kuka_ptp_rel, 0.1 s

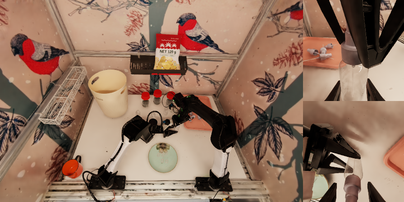R joints 27 113 97 -71 -4 -5, 337 -120 124, 0 8 -100, 53 -85 -7, 46. L joints -37 143 64 77 48 3, 337 -113 50, 7 -100 -5, -100 -7 -1, 35. Camera -153 78 916, 66 -1 -75, 1 -100 3

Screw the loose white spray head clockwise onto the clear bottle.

R: PTP_REL {A1 -0.09, A2 0.13, A3 -0.46, A4 0.50, A5 0.09, A6 2.19}
R: GRIP(14.1)
L: PTP_REL {A1 0.08, A2 0.03, A3 0.09, A4 -0.07, A5 0.07, A6 -0.06}
L: GRIP(13.6)
